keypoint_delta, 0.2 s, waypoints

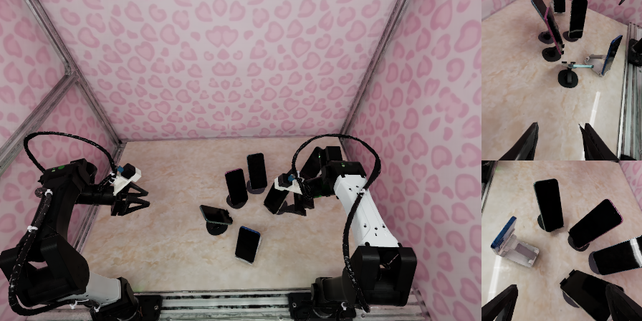R 123 660 395, -74 65 16, 4 -19 98, 90. L -316 650 383, 78 58 22, 39 -18 -90, 43. Camera 882, -1 77 64, 100 2 0

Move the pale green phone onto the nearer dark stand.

R524495483481482504490474511 L500500500502499496498501504
